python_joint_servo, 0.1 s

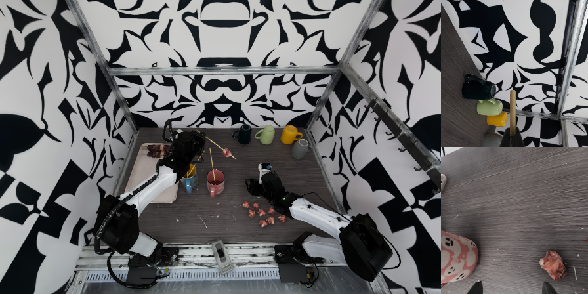R joints 34 70 29 3 4 34, 293 -126 103, 70 37 -61, 13 -90 -41, 52. L joints -27 86 64 9 -7 -86, 443 101 281, 91 -34 -25, 20 -18 96, 3. Camera -128 41 909, 62 -2 -78, -2 -100 1
right.servo_j([0.585, 1.213, 0.503, 0.045, 0.078, 0.601])
right.gripper.move(0.052)
left.servo_j([-0.465, 1.504, 1.117, 0.151, -0.125, -1.501])
left.gripper.move(0.003)

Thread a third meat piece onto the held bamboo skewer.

right.servo_j([0.535, 1.385, 0.648, -0.147, 0.042, 0.427])
left.servo_j([-0.454, 1.501, 1.110, 0.154, -0.122, -1.500])
left.gripper.move(0.000)
